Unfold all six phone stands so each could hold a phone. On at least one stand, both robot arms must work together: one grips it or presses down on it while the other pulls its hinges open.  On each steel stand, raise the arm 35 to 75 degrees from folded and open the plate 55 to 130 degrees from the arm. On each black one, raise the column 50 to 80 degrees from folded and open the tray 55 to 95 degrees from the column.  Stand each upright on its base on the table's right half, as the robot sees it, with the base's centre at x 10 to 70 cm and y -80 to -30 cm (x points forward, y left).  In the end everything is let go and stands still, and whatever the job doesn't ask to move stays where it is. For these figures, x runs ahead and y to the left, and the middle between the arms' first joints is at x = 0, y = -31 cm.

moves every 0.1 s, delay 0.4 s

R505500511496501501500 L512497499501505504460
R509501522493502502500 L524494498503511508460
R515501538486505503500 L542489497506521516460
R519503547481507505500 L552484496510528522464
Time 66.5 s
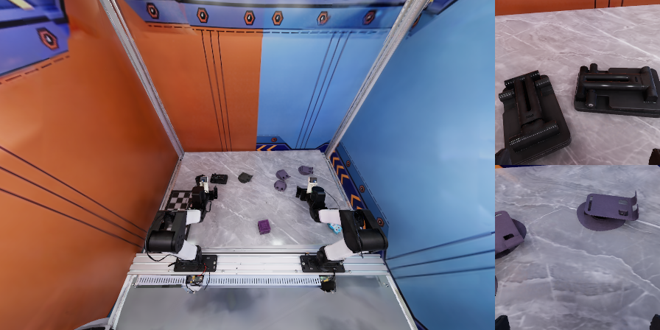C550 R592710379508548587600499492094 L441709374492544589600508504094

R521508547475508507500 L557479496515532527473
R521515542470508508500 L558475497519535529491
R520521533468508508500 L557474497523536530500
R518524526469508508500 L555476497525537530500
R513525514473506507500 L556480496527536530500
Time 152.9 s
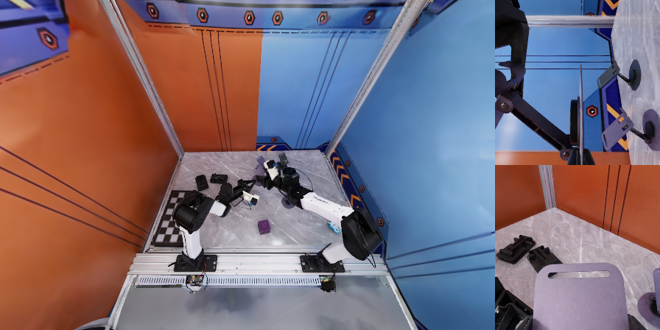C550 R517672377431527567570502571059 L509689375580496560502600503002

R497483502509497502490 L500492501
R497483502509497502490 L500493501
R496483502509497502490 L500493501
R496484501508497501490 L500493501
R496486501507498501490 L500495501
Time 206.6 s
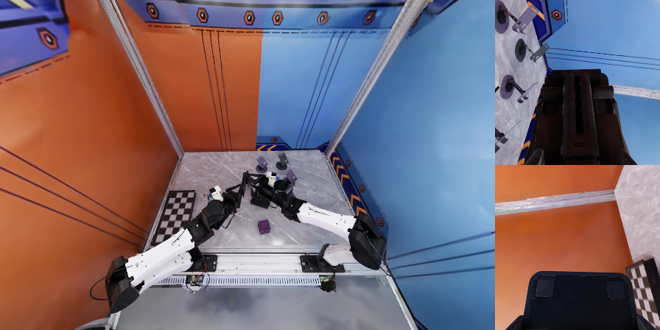C550 R498660358418512557505599486070 L494653339557514581501401517048

R496492476499464506490 L513494463501540493490
R497490474500463506490 L522491458502542492490
R498491472500463506490 L524491457503542492490
R500491472500464506490 L525491458503540492490
R500491472499465506490 L524491459504539493490
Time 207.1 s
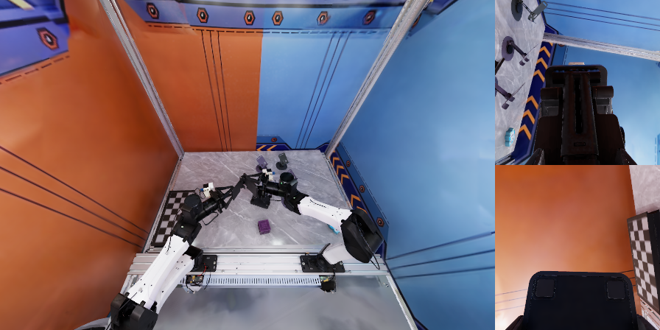C550 R497660353403507522504599485070 L486653334582510557500402518048

R501490476500471506490 L520492465503532494490
R502489478500476505490 L516493471503527495490
R503490483501484503490 L510494479503517497490
R504491489501491502490 L504496487503510498490
R504493493500495501490 L501498492502505499490
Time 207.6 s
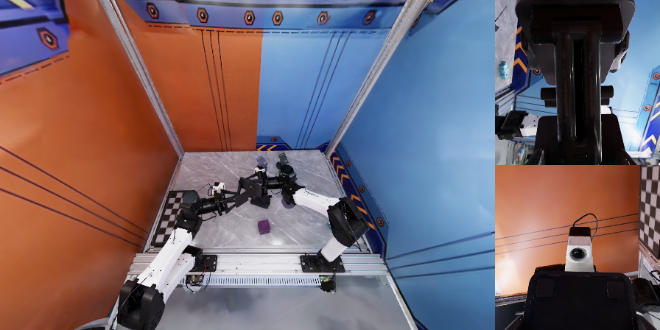C550 R496658347402500482503599485070 L493651323599501517498402518048

R503495496 L500500496
R503497498
R502497499
R502498500 L501502501
R501498501 L501503502
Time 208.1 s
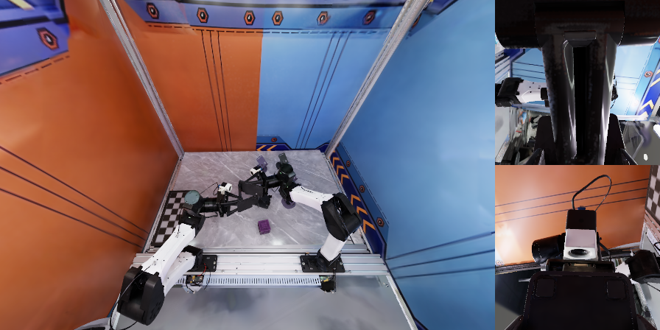C550 R496656342405498469502599486070 L494649318600498502498401516048

R501499501 L500503503
L500503503
L500502503
L500502502
L500502503
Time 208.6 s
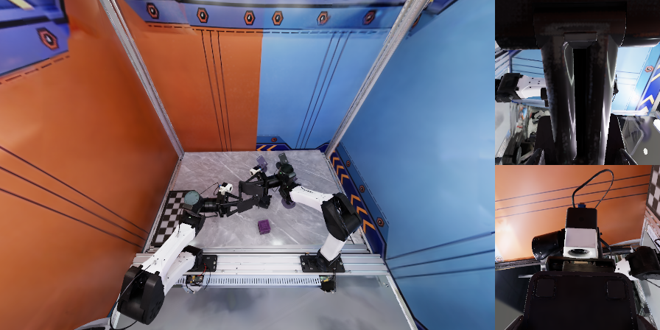C550 R496656341405498468502599487070 L495649317600498499498401515048

L500502502
L500502502
L500502502
L500502502
L500502502
R500499500499501500524 L500502502
R500499500499501500524 L500502501
R500499499502501501518
R500500499505500502500 L500496498
R512500515506505502500 L500495497497502500490
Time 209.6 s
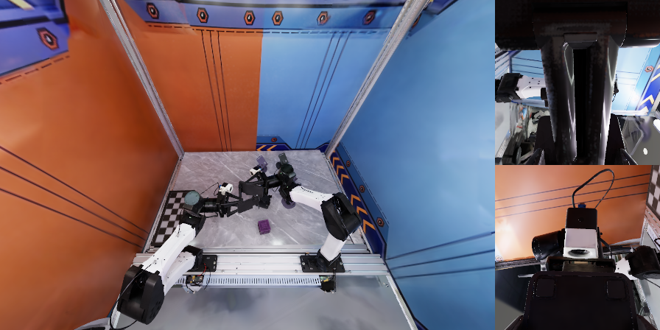C550 R496656342405497468503599484075 L495649318600498500498401514048

R525500530506510501500 L500495497497502500490
R542501548505517501500 L500495497
R552502556504520500500 L500494497
R559501555504521500500 L493493506497501501490
R561502551504520500500 L487491516495501502490
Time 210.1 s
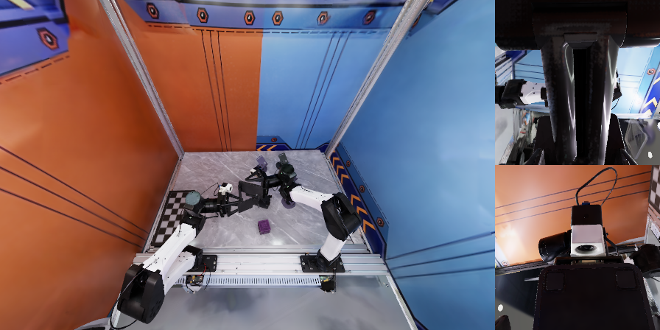C550 R499655345404497471502598481093 L495651319600498502498401514048

R560502544503519499500 L480491536489500504490
R558502538503518499500 L478496550482501506490
R547502528503514499500 L481500546481502506490
R537501520503511499500 L485503535482503506490
R520501510503506499500 L490507520485504505490
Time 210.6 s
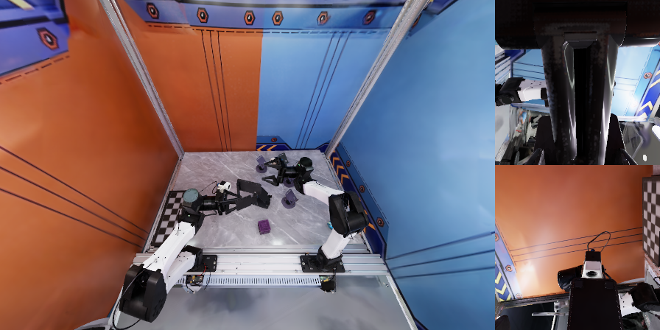C550 R523655370400497501496598483093 L491647324600500504499402519048

R509501504503503499500 L492510516485504504490
R502501500503501499500 L493514514485504503490
L493514515484504503490
R500501499503500499500 L494514519483503503490
R500501499 L494512523481503503490
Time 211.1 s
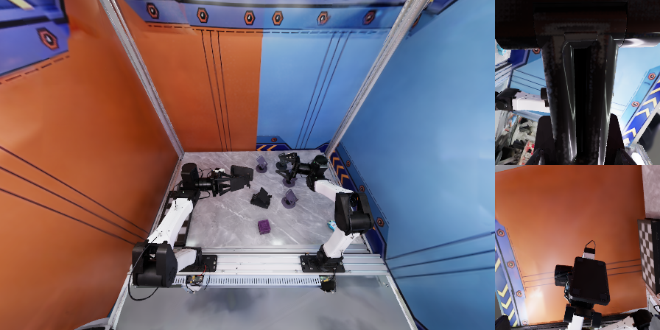C550 R537655379401497517494598484093 L485643343599508506506407536048

L503523536473502506490
L511533550465501509490
L527547549459500512490
L540555542456499513490
L550559531454498513490
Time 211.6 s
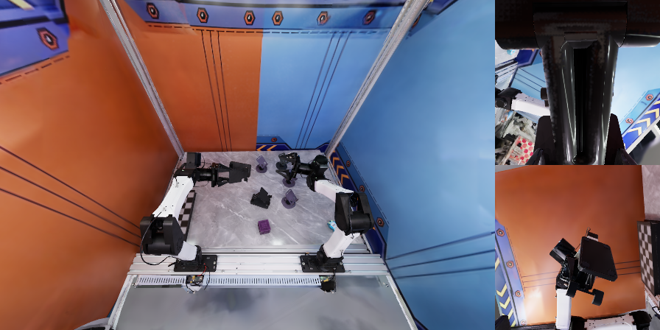C550 R537656379401497517494599486093 L484644358599516502512416553048

L554558529455497513490
L553560530458496513490
L552562530459496513490
L547566526462495512490
L543569521463496511490
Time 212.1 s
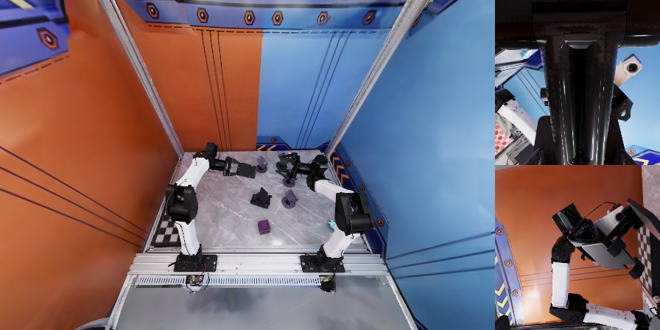C550 R537656379401497517495599487093 L500663379595531491524452584048

L528562509471496508490
L516553502479497505490
L505538495485498503490
L502527495490499501490
L500524495492500501490
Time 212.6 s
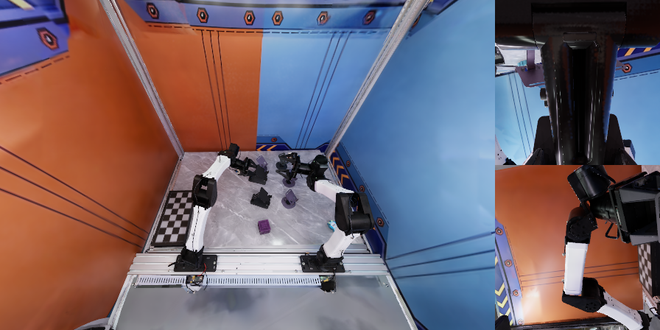C550 R537656379401497517495599487093 L520687394590539482525487596048

L499523493491500501490
L499522492491500501490
L499521492490500501490
L499519492490500501490
L499517492491501501490
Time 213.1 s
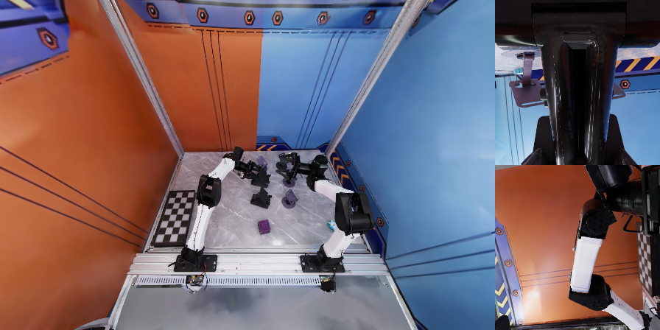C550 R537656379401497517495599487093 L522692395590540482523492597048

L499516492491501500490
L499512492493501500490
L500505494495501499490
L500502496
L500501498
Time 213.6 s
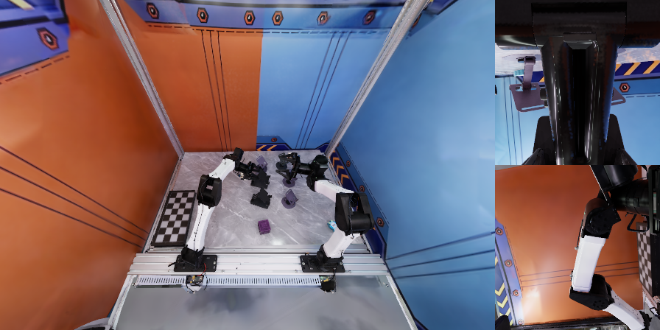C550 R537656379401497517495599487093 L522696394589540480523496597048

hold
hold
hold
hold
hold
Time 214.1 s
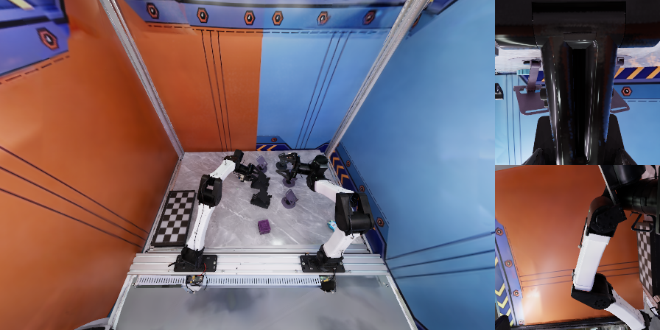C550 R537656379401497517495599486093 L522697393590539479524499597048

L500501500500500501535
L500501500500500501535
L500500500501500501524
L500499502
L487492505
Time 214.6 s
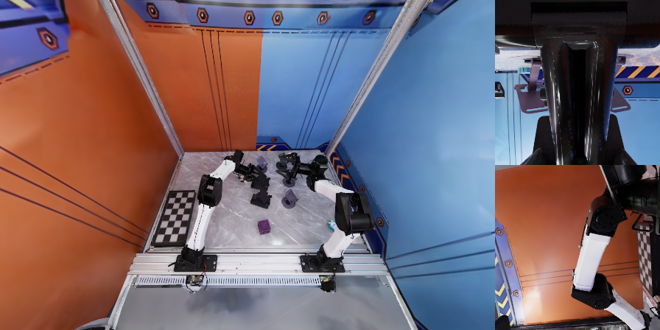C550 R537656379401497517495599486093 L522697393590538478524500597058

L474486507
L463481510502499500512
L456481510501499500512
L468488504500500500507
L484496497
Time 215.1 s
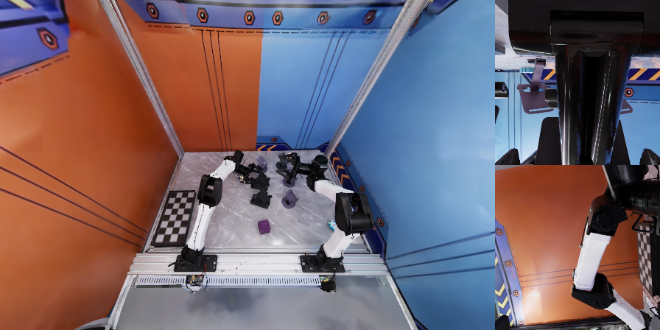C550 R537656379401497517495599486093 L520697393589539477524501597082

L496500491498502500500
L503500492
L503500495
L502499496
L501499497
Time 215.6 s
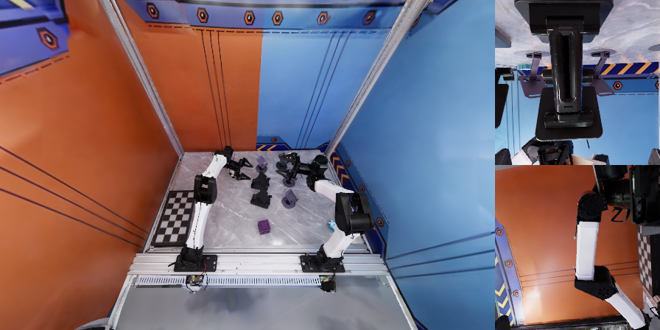C550 R537656379401497517495599486093 L508692397590539480521500598093

L501499498
hold
hold
L500497500
L500497500
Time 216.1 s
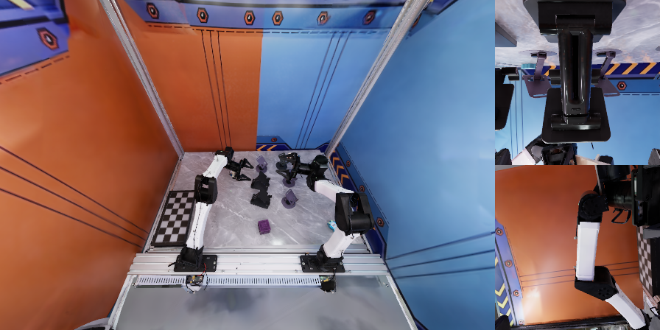C550 R537656379401497517495599486093 L509692396590538479523500597093

L500497500
L500497501
L500496501
L500495501
L500495501
L500496501
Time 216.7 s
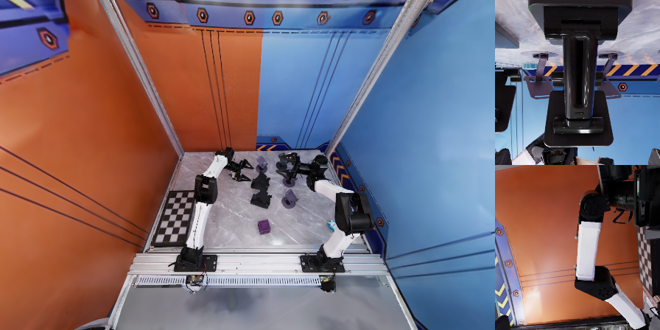C550 R537656379401497517495599486093 L509693396590538478523501597093

L500496501
L500496501
L500496501
L500496501
L500496501
L500496501
L500496501
L500496500
L500497500
L500498500
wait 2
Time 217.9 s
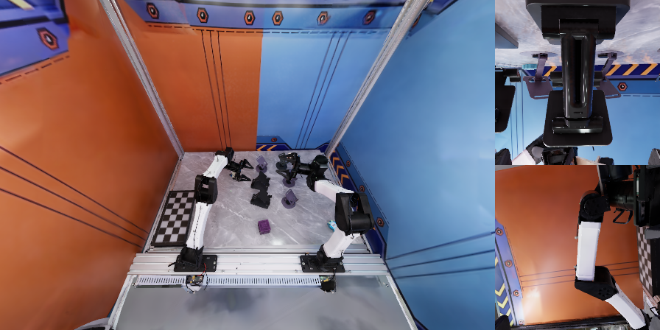C550 R537656379401497517495599486093 L509692396590538479523500597093

hold
hold
hold
hold
hold
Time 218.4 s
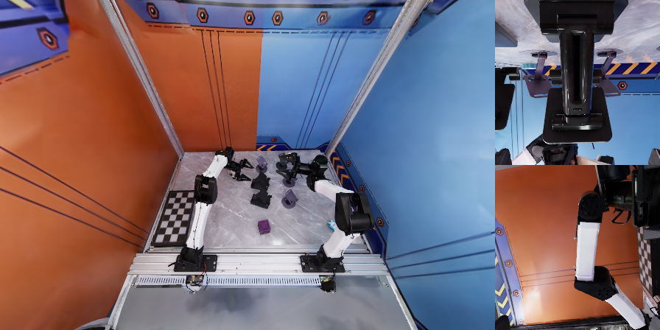C550 R537656379401497517495599486093 L509692396590538479523500597093

done
